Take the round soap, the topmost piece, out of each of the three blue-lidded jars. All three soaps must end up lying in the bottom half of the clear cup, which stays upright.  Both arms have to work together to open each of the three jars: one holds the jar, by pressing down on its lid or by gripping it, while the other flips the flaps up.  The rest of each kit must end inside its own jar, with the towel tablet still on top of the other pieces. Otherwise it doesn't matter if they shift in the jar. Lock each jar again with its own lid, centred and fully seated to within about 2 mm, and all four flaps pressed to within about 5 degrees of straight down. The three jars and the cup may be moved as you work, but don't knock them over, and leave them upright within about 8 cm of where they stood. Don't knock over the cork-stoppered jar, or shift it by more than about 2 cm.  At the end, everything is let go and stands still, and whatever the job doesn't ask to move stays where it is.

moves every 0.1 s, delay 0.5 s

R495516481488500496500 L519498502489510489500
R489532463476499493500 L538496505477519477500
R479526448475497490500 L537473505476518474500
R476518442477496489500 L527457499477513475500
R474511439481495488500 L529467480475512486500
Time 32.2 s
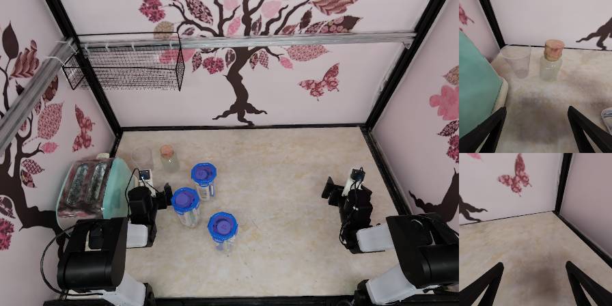C550 R591695382521526594597505477093 L425702383488541591599501512092

R475508438483494488500 L537478469474514495500
R475506438485493489495 L547493456473519506500
R476504439487493490495 L552499449475523514500
R475497441489491493495 L547500442477525519500
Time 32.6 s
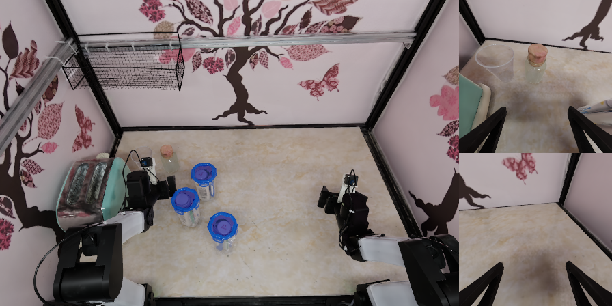C550 R584697373516537591599499483093 L433694388507551586599487500092

R474487444492490496500 L540498441479525523500
R474482445493488498500 L533494441480525523500
R474482446494486499500 L531492441480525523500
R476483446493485499500 L528491441479525522500
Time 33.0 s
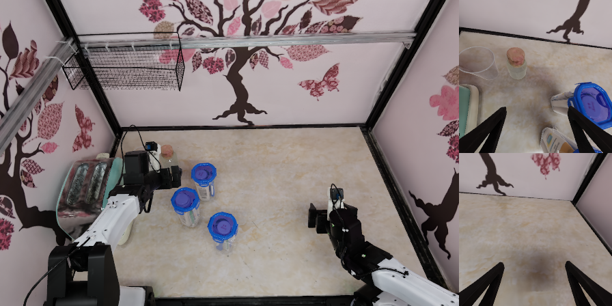C550 R568694356503544590600491501090 L444684383521566572598482488092

R475481447494484501500 L528493441478525522500
R475480449494485501500 L527496442477525521500
R475480451495485501500 L525498443477526521500
R479480458497487501500 L524496447479526519500
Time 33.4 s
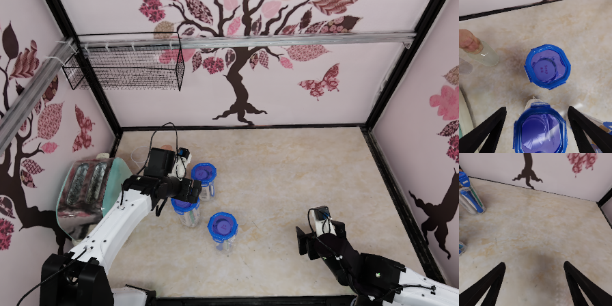C550 R552688337480550584596493527087 L461682367525582551593495462092

R481480464498489501500 L524493451481525517500
R492485481500495501500 L523493461485522514500
R499489495 L523493470489519511500
R505494504503503501500 L511495481493511507500
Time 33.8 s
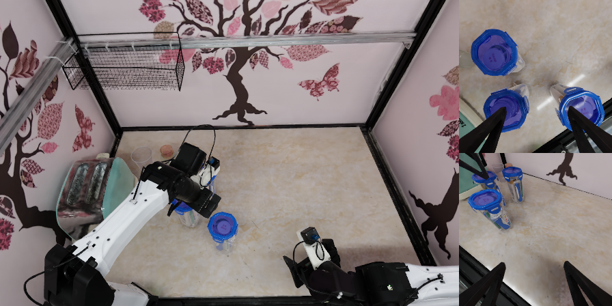C550 R538682316457557570584498554087 L476678352521593529578502437092

R505493505503503502500 L500497487495506505500
R504493505503503502500 L493498491496502504500
R504493506503503502500 L493498494497501503500
R503494505503502501500 L494497496498501503500
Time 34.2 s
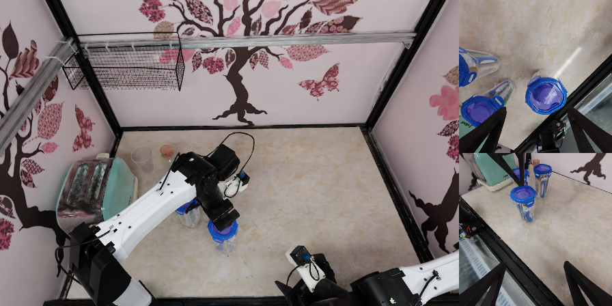C550 R530679303447561559575500567087 L488676341513599510558501419092

R502494504502502501500 L495497496
R500496502 L496498497
R500497501 L497500498
L498500499
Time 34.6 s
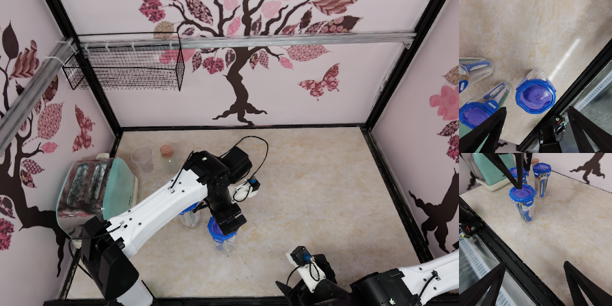C550 R531679304448560560575500566087 L491675338510599506552500414092

hold
hold
hold
hold
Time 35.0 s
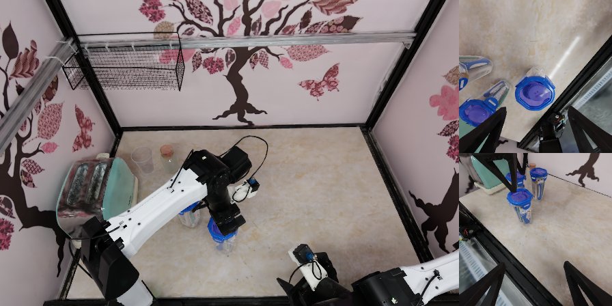C550 R531677305448559562577499564087 L490674337509599505551500414092

hold
L502508505502500498500
L505516508504500496500
L498526503501500498500
